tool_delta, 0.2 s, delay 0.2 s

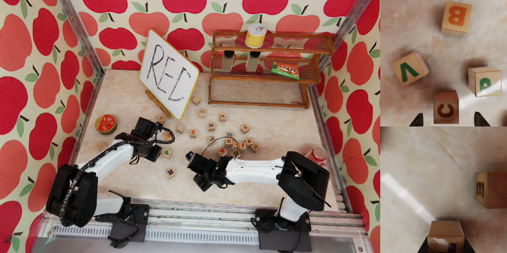R 40 927 297, -22 95 23, 73 0 68, 30. L -168 898 403, 15 94 30, 89 1 -46, 48. Camera 955, -1 86 51, 100 1 0

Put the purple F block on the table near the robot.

R502499497500501500487 L500500500500500500499
